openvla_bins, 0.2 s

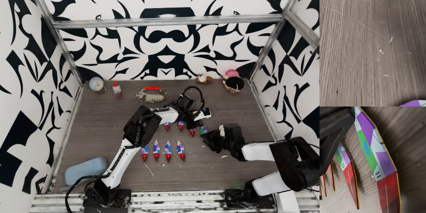R 232 166 934, -56 -4 82, 46 81 35, 34. L 231 100 1005, 78 37 51, 2 80 -60, 2. Camera 882, -1 -60 -80

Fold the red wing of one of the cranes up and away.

127 125 127 128 128 128 92 128 128 128 128 129 128 4
